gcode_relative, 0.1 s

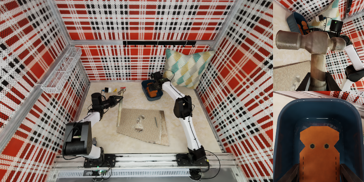R 590 -97 84, 52 16 -84, 30 -95 1, 64. L 373 178 210, 54 -82 -17, -27 -37 89, 21. Camera -123 75 884, 64 -1 -76, -1 -100 1

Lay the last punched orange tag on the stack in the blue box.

T1 G91 G1 X0.0 Y0.0 Z-4.3 A-0.2 B0.6 C0.0 S59.0
T2 G91 G1 X-5.9 Y-15.0 Z-5.7 A5.2 B-2.1 C-3.9 S0.0
